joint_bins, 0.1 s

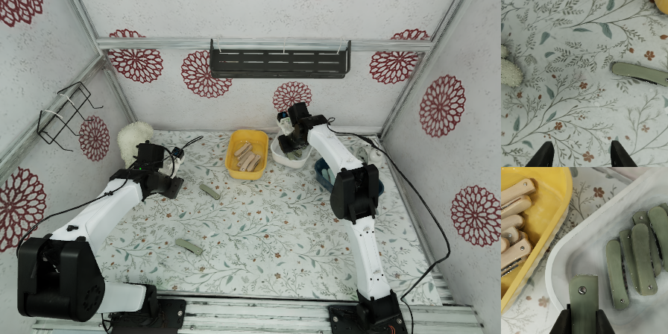R joints 17 142 136 -58 -6 -7, 564 -105 107, 46 24 -86, 44 -90 -1, 22. L joints -3 81 58 -34 -3 21, 357 287 137, 56 -2 -83, -34 -92 -21, 45. Camera -102 6 792, 63 3 -77, 3 -100 -1

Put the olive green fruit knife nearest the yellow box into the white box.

124 134 131 132 123 121 0 128 128 128 128 128 128 123
